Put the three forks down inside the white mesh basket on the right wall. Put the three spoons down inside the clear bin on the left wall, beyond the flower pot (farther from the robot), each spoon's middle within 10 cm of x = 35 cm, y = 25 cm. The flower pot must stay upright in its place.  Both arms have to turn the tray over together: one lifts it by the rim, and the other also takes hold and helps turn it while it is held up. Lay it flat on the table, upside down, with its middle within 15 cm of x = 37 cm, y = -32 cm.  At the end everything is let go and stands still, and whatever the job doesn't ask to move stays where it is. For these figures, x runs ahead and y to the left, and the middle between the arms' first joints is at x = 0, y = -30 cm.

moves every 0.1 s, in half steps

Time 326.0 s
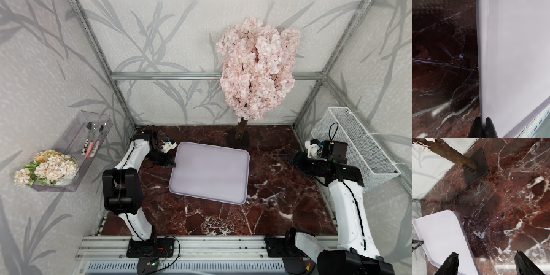C551 R588663350464569562577560478056 L458693361555584505580449468004

R421540506514450533500
R418544503513448535500
R421540500515448534500
R422534499518450534500
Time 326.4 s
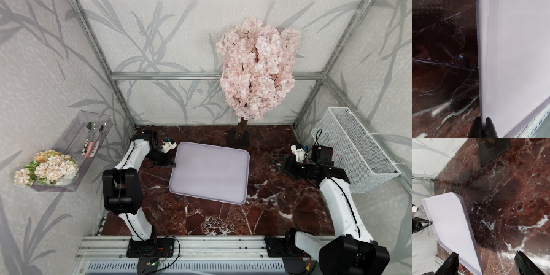C551 R578674350442563552570571492056 L458693361555584505580449469004

R426532494521452534500
R430530490521454534500
R437526488519456533500
R442522485518458534500
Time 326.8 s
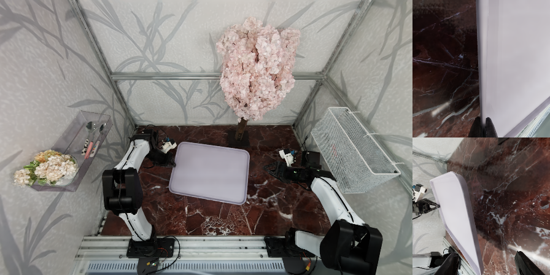C551 R569683349426553542560580505056 L458693361555584505580449469004

R446516480518462534500
R450514475517464533500
R453510475516468530500
R454508477515472529500
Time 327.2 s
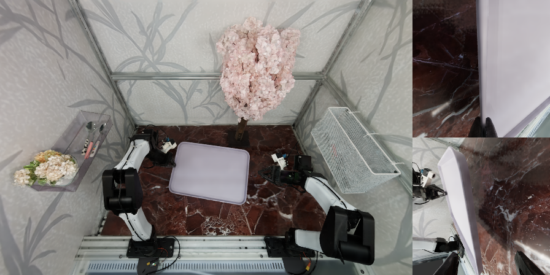C551 R563689346416543533550586514056 L458693361555584505580449469004

R450506481515476526500
R446504486513480525500
R440500499511486520500
R437500506508490518500
